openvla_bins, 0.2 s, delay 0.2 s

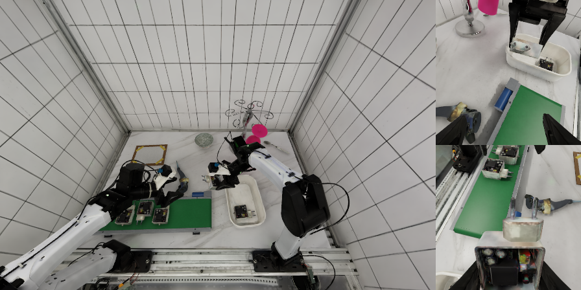R -4 162 700, -70 59 40, -25 -73 63, 59. L -169 175 657, 77 7 63, 48 60 -65, 82. Camera 800, 0 -65 -76

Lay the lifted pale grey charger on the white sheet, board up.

120 130 126 128 128 129 123 130 126 128 131 134 130 223
